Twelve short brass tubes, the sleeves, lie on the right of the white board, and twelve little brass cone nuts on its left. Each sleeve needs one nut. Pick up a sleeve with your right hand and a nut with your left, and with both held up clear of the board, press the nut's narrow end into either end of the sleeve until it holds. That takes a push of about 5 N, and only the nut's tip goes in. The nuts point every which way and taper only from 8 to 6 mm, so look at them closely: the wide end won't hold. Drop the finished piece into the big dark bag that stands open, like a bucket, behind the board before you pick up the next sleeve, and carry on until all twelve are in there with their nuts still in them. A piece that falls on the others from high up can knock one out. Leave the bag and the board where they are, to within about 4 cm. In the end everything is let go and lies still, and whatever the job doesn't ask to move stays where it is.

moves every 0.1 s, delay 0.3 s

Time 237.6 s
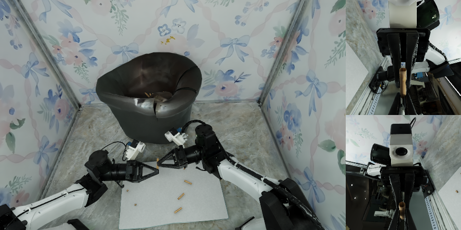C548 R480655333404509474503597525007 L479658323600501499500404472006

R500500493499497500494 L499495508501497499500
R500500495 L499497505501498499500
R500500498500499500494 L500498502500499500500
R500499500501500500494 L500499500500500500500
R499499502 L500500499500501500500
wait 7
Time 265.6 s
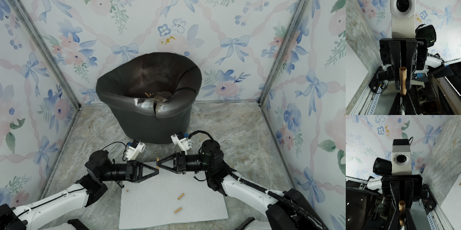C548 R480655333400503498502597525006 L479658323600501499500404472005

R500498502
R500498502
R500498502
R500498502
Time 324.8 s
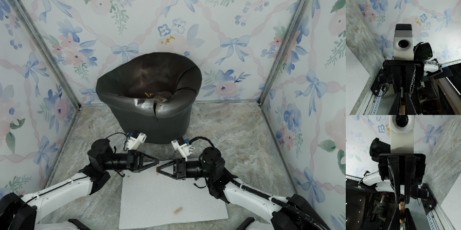C548 R480657328400502499502596527007 L479656331600501497500404471006

hold
hold
L500500500500500499520
L500500500501499499520
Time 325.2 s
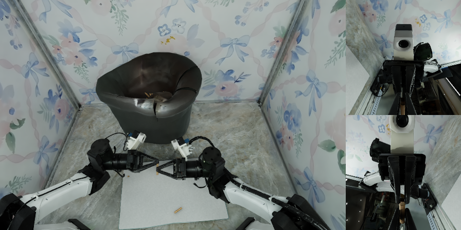C548 R480657328400502499501596526007 L479656331600501498501404472006

L500499500501500499512
L500497500
L500496500
L501496501
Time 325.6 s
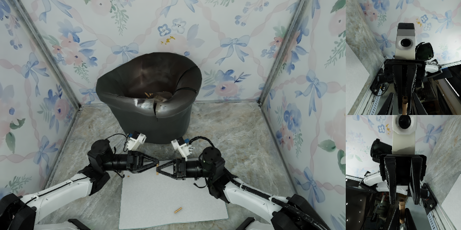C548 R480657328400502499502597526007 L479657331600502498501403474024

R512492504505502495494 L489501502497495503500
R523484508510504489494 L478505503492490508500
R522483508511503490494 L479507502491491508500
R517482512512504486494 L479517504487489511500
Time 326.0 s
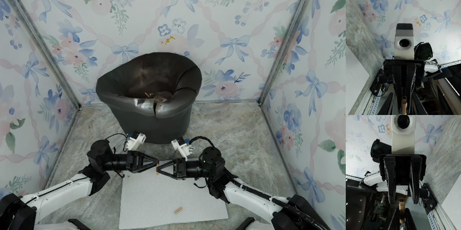C548 R480657328400502499502597526007 L479656331600501498500404473024

R511493515510504481494 L481529507482488514500
R509491523510505478494 L480535508480485516500
R509486527513506477494 L480533507480484516500
R506502521507505481494 L486526505485488512500
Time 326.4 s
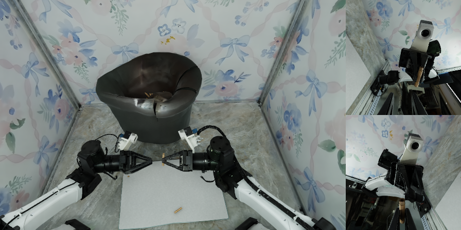C548 R486644331401508506510591540007 L473654331600505507507403478024

R504506521506506480494 L488526507485488513500
R503504523507507480494 L488526508485487513500
R502498522507506483494 L490520507487489511500
R501491524510506484494 L490517506488488511500
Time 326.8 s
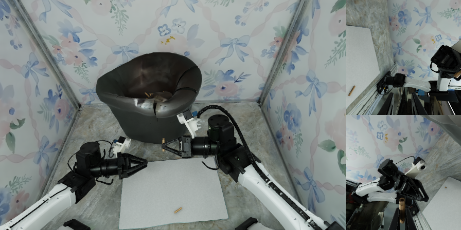C548 R488633337403522513526581552007 L468661333596519519521402495024

R500491524510505482494 L490517506487487511500
R498494522508504484494 L491514505488489510500
R497493525510505483494 L491516505487488510500
R498494526510506482494 L491518505486487511500
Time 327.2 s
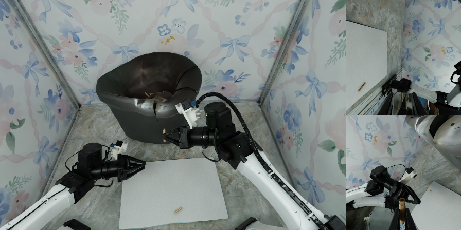C548 R488626344409533524541571557007 L465668335591532527530405510024

R497495525509505484494 L493516504487489510500
R497494529510506484494 L491517505486488511500
R496496531510507483494 L490519506485487511500
R495497530509506485494 L490519504486489510500
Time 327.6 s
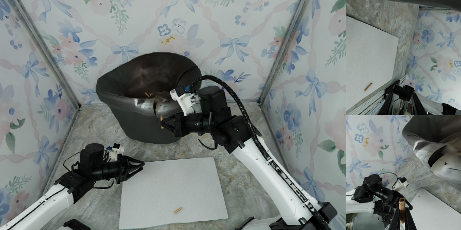C548 R486617351415541533552558563007 L462672336584543533537410524024

R494498534510507486494 L489521503486488511500
R495500537510508485494 L488521504485488512500
R493499537510507486494 L490518504486489511500
R491503540511508488494 L488519504486488511500
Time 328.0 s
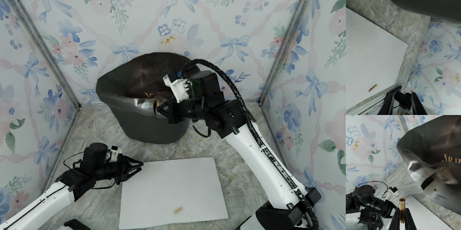C548 R484610358422545543562543566007 L460677338576554537541417537024

R490508543511508488494 L487520502486488511500
R489509545511508490494 L487520502486488511500
R486510549512508492494 L486519502486488511500
R485514550512508494494 L485519502486488511500
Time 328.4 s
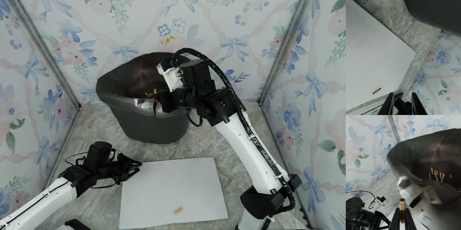C548 R482605368430546555570529566007 L457682340566564538543425551024

R483512550512508495494 L485519501486488511500
R480512550512507497494 L484520501485488512500
R479513549512506498494 L482520500485487512500
R479515546511505498494 L482519500485488512500
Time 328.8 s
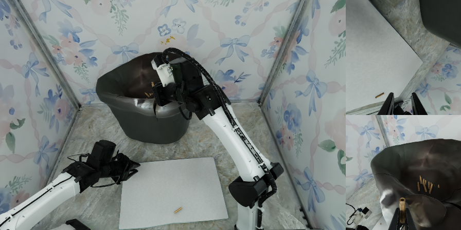C548 R478608380438545564577517562007 L454686341556573538543435563024

R478518545509504498494 L480520500485487512500
R477521544508503499494 L479520500485487512500
R477524541507503499494 L478520499485488512500
R477529539505502498494 L477519499485487512500
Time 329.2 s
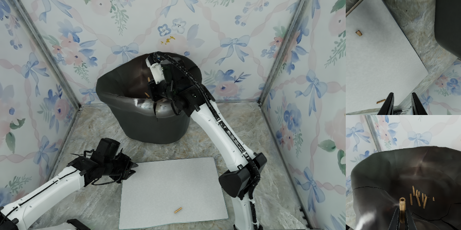C548 R473612393443541571580510559007 L451691343546582535540446574024

R477529538504502499494 L477519499484487512500
R477530536503501499494 L477519498484487512500
R483525525 L475522498482485514500
R490518515 L473525497481484515500
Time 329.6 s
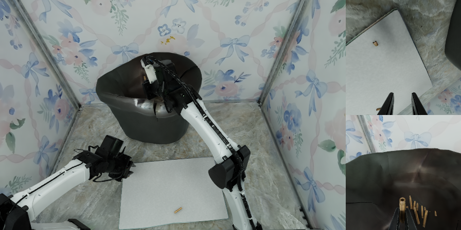C548 R467619403446538575582506557007 L447696344535589530536458583024

R495512507 L473528496480483516500
R496507505 L475527494481484515500
R496507505 L477523492483486514500
R496507505 L481518491485488512500
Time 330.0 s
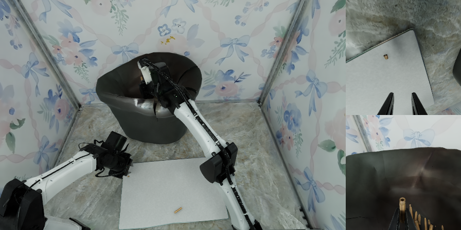C548 R463625410446538575582505556007 L442701347522595522528472592024

R496507505 L483515491487490511500
R496507504 L485513490488492510500
R496508503 L486513489488492509500
R497506502 L486513488488493509500
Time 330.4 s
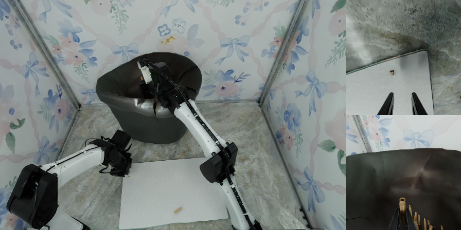C548 R463625410446537576583504556007 L439708348512598513519485597024

R499502501 L487513488488493509500
L487512488489494508500
R501497500 L488508488490495507500
R501497500 L489505487491497506500
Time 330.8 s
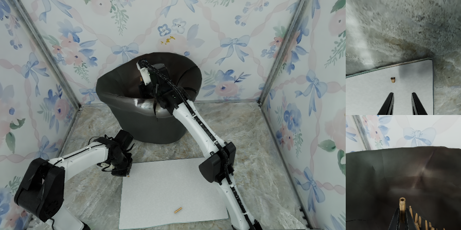C548 R462627411447538576583504556007 L438711349507599509513490599024

R501498499 L489503488492498506500
L489503488492498506500
L489504487492498506500
R501502500 L489504487492498506500
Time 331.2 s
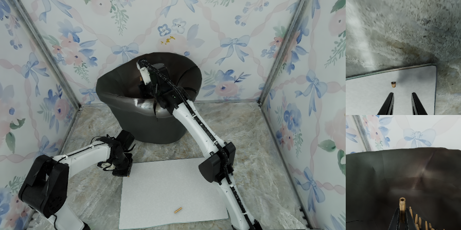C548 R462626411446537576582504556007 L438713349505600507510493599024

L490504488493499505500
L492502489494499504500
L494500493496499502500
L497500495
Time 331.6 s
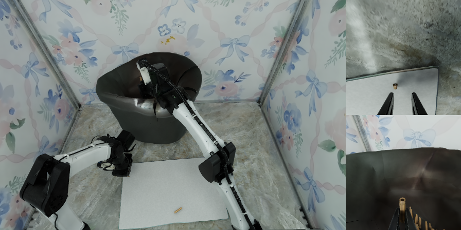C548 R462626411446537576582504556007 L437713348502600504509495599024

R501498499 L499500498
R501497499
R501496499
R502492499
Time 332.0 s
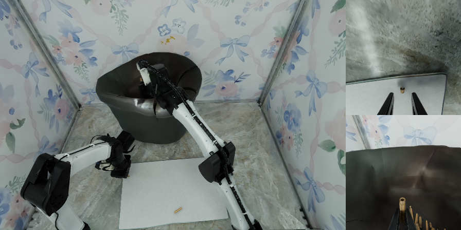C548 R462627411447538576582504556007 L435713346500600500508500600024

R502493499
R502493499501500501519
R501493499501500501519
R501493499501500501515
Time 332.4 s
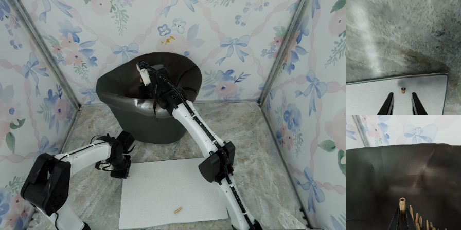C548 R462628411447539575583504556007 L435713346499600500508500600024

R501494499
hold
R500504500
R504491494501500500500
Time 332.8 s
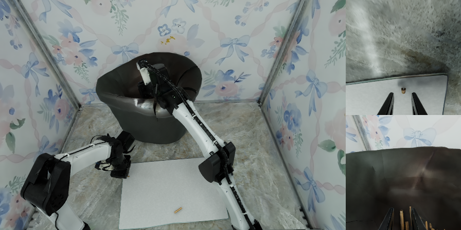C548 R462626411446537576582504556024 L435713346499600500508500600024

R508477488503500502500
R512464483505500503500
R511463485506500504500
R514462480505500503500
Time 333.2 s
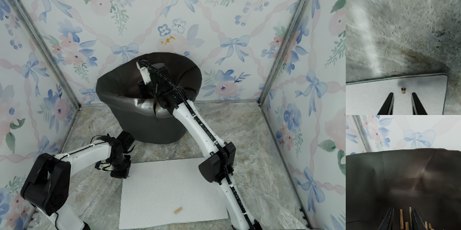C548 R462626411446537576582504556024 L435713346499600500508500600024

R517471474
R518478471499500499500
R519482465498499498500
R518484461497498497500
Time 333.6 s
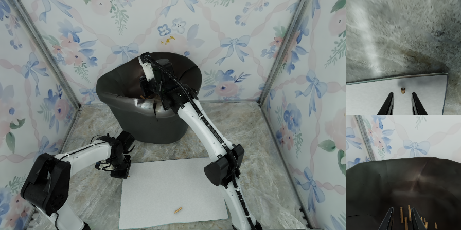C548 R466616405446533577582504557024 L435713346500600500508500600024

R517494459494498495500
R514497457493497494500
R512503455492496493500
R512509456491496493500
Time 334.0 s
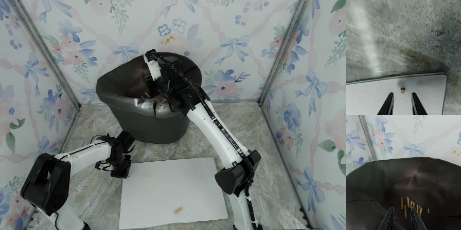C548 R473608395446534577582504557024 L435713346500600500508500600024

R513513455490495492500
R513514454491494491500
R512515455491494491500
R511521455492492489500
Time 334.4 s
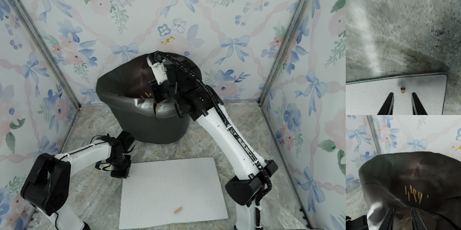C548 R478605382445540573581504559024 L435713346500600500508500600024

R510526456492490488500
R510530458492490487500
R509533459493488487500
R508536460494487486500
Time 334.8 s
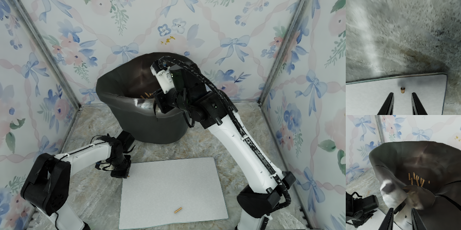C548 R483606369445548568578502562024 L435713346500600500508500600024

R508536462495486486500
R507536463496485486500
R507538464496484486500
R506538466496484487500
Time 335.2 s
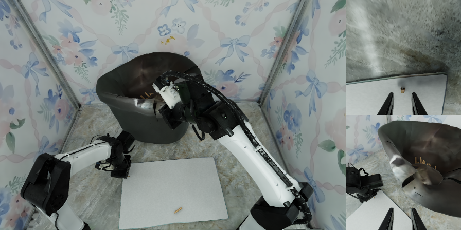C548 R486614358445559559572497570024 L435713346500600500508500600024

R506539467496484486500
R505541467496483486500
R505539469496484487500
R506540469496483487500
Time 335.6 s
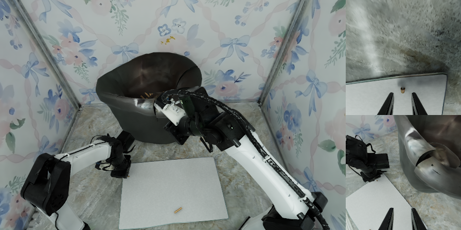C548 R489623348446567550561491578024 L435713346500600500508500600024

R506541469497483486500
R506538470497484487500
R506540470497483487500
R507541470497483486500
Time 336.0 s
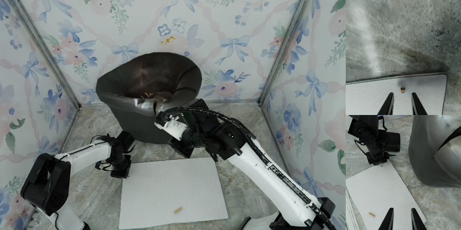C548 R491633340448575541549486586024 L435713346500600500508500600024

R506539472496484487500
R506540471496483486500
R506542472496483486500
R507540473496485487500
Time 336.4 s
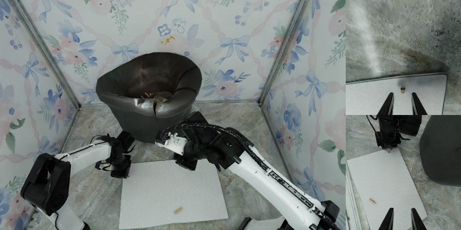C548 R493644332452581533534483593024 L435713346500600500508500600024

R507541473496484486500
R507542473497484486500
R507539476497485487500
R507542477497485486500 L500504500500501500500
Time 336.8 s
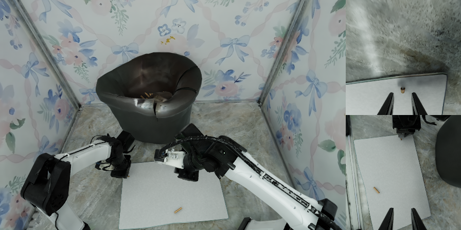C548 R493655325458588524518482597024 L435713346500600500508500600024

R506542479498484485500 L500508500500502500500
R505538481498486487500 L500509500
R503542483498485485500 L499512499500503500500
R501546485497484484500 L498513499499503500500
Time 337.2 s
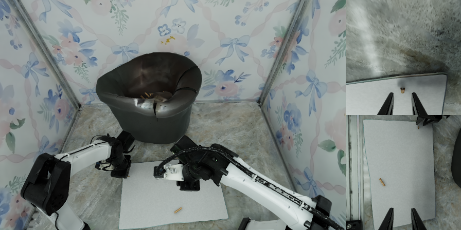C548 R494665318465592516502483599024 L435714346500600500508500600024

R501543487497486485500 L498511499500503501500
R502545487497485484500 L499508499
R501545487497484484500 L498504499
R502540488497486486500 L498503498
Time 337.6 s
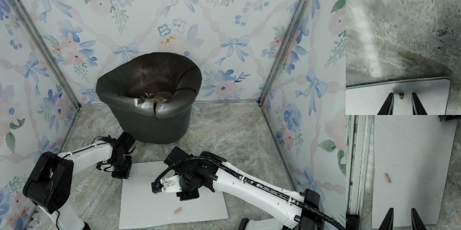C548 R493676313475596511485485598024 L435716346500600500509500600024

R503545487497485485500 L497503498
R505544488497485485500 L497503497
R504543487497486485500 L498502498
R507541490497488487500
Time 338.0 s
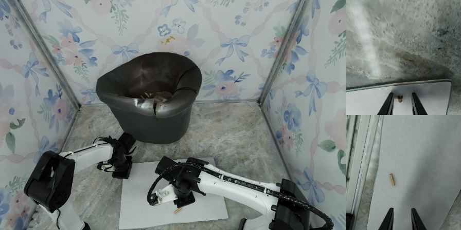C548 R491687311485599507471489595024 L435717347500600501510499600024

R509535492497491489500
R510530493498493491500
R509527493498494491500
R510525492497495492500
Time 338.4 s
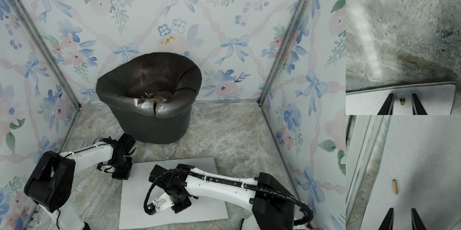C548 R489697309493600505459493591024 L435718346500600500511500599024

R511523492497495492500
R512522491497496492500
R513521491497496492500
R513521491497496491500
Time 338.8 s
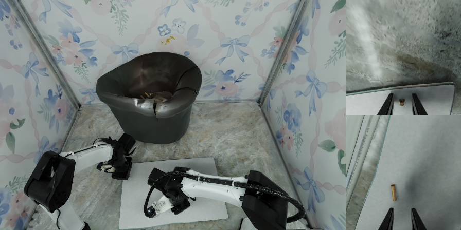C548 R489703309495600505455493589024 L435718346499600500511500599024

R513520491496496491500
R513517491496497492500
R514514491496497492500
R514512490497497493500
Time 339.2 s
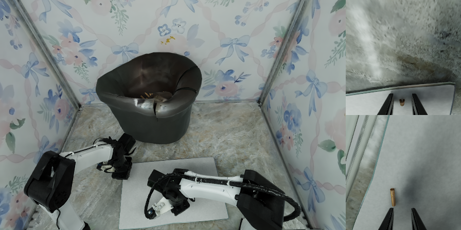C548 R488706309496600505454494588024 L435718346499600500511500599024

R515512490496498492500
R515512490496498492500
R515511490496498492500
R514510490497498493500
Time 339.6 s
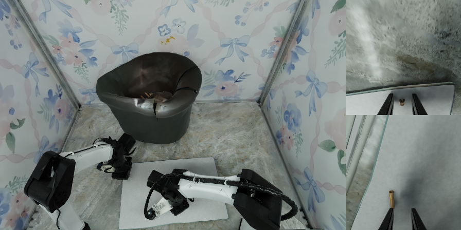C548 R488707309497600505453494588024 L435718346499600500511500599024

R511506493497499495500
R507503496499499497500
R503501499
hold
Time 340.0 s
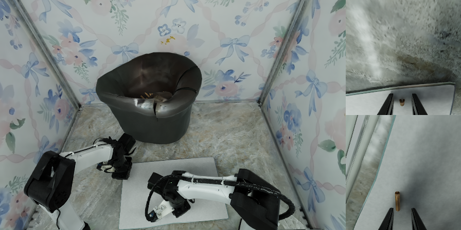C548 R490709307501600503451498587024 L435718346499600500511500599024

hold
hold
hold
R500503500
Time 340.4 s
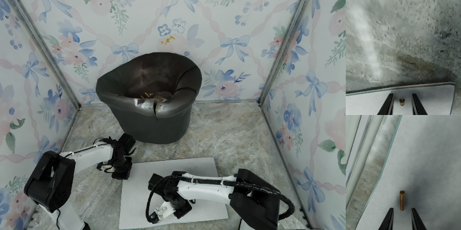C548 R492710307503600502451500587024 L435718346499600500511500599024

R499506500
R499508500500501500500
R496509501
R495508502
R494508502501501503500
R494506502501501503500
R494503502501501503500
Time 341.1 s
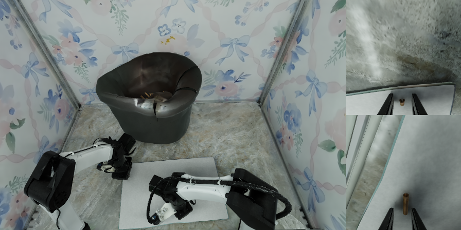C548 R493712306505600501451502587024 L435718346499600500511500599024

R494501503501501503500
R494500502
R495500502
R495499502
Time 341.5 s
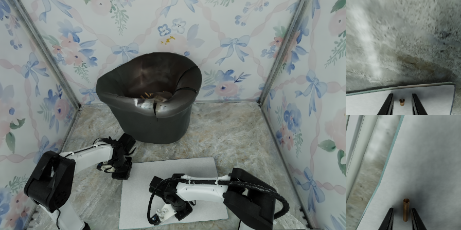C548 R493714306505600501451501587024 L435718346499600500511500599024

R496499502
R497499501
R498499500
hold
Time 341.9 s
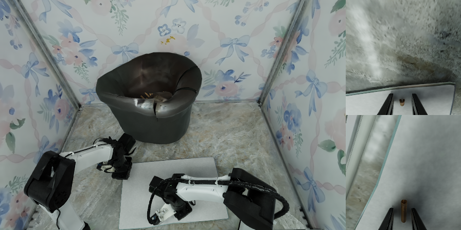C548 R492714306504600502451500587024 L435718346499600500511500599024

hold
hold
R499499500500500500475 L500500500499500500482
R500500500500500500475 L500500500499500499482
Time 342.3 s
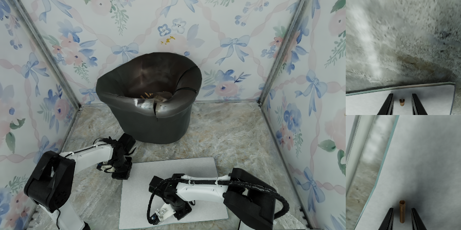C548 R492714307503600502451500587024 L435718346499600500511500599024

R500500500500500500492 L500500501500500499491
R499499500500500500494
R499499500500500500494
R500500500500500500494
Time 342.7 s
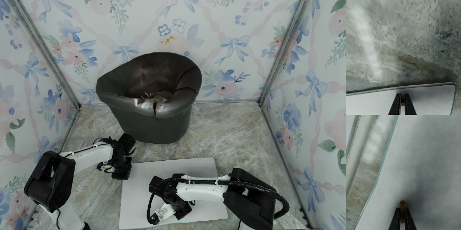C548 R492714307503600502451500587006 L435718346499600500511500599005

R499484501495505504494 L503484500505505495500
R498468501490510508494 L506468499509510492500
R497459502486514512494 L510459498514514488500
R496455504485517514494 L513457499516516487500
R498460501483516514494 L514467495515517487500
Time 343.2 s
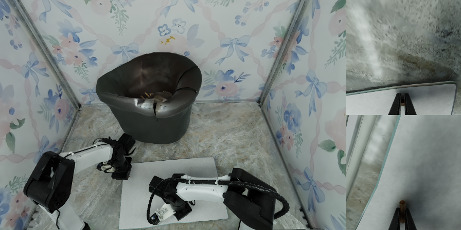C548 R492714306503600500453502588006 L435717346501600501513499599005

R498466498481516514494 L516473496515518487500
R498469497481516514494 L518475497516518486500
R496468498482516515494 L520473500518518485500
R494467499482516516494 L522472501519518485500
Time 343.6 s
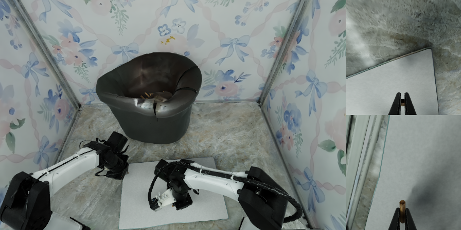C548 R491702310489599487468508594006 L437704344515598516525481595005

R493467500482516517494 L523472502519519485500
R493467501482516517494 L524472502519519484500
R492467500483516517494 L524472502519519484500
R491465501483516518494 L524470503520519484500
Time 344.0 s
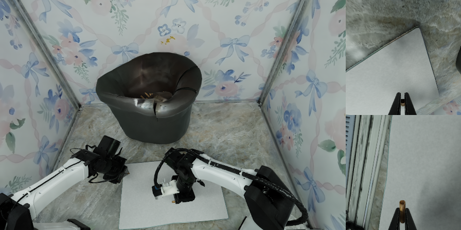C548 R491696312474593473482522596006 L441698341530592525537464586005

R490465501483517518494 L524469503521519483500
R491465502483517518494 L525468504521519483500
R491466501483517518494 L526467503522519483500
R491468501483517518494 L527465504522519483500
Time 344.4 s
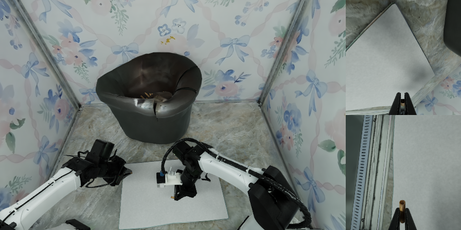C548 R491689314457583465495537593006 L446691339547583531544447573005

R491470501482517518494 L526464503523519482500
R491470502483517518494 L526463503523519482500
R490470504483517518494 L526462503523519482500
R490469504484518518494 L527461503524519481500
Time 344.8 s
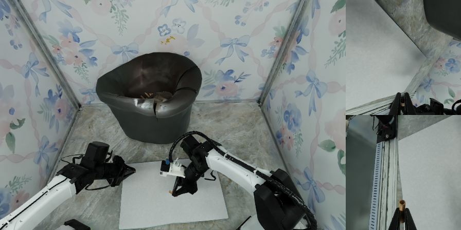C548 R490682316439569462505552585006 L452686338563570534547431556005

R489469505484518519494 L526461502524519481500
R489469506484518519494 L526460501525519481500
R488468509484517519494 L526458500525519481500
R488467512485517519494 L526458500526519481500
